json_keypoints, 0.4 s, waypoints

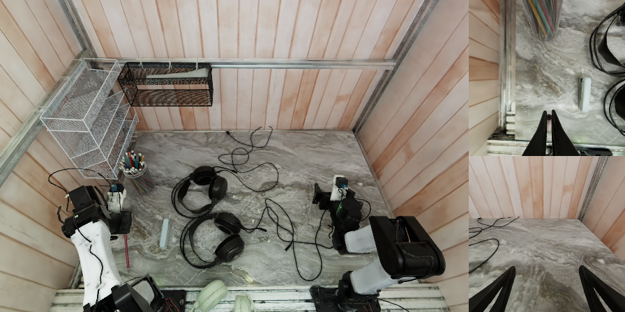R 364 -318 98, 97 -7 -21, -6 -100 3, 94. L 214 409 137, 41 3 -91, 1 -100 -2, 7. Camera -108 55 889, 62 -1 -79, -1 -100 0
{"right": {"points": [247.3, -309.9, 123.5, 367.8, -261.6, 95.8, 360.6, -374.9, 99.7]}, "left": {"points": [164.8, 405.6, 246.8, 213.9, 395.5, 136.9, 213.5, 422.4, 137.6]}}

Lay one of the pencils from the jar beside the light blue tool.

{"right": {"points": [247.4, -309.9, 123.6, 367.9, -261.5, 96.0, 360.7, -374.9, 99.9]}, "left": {"points": [190.5, 407.0, 176.8, 235.4, 394.3, 65.6, 235.5, 417.6, 65.4]}}
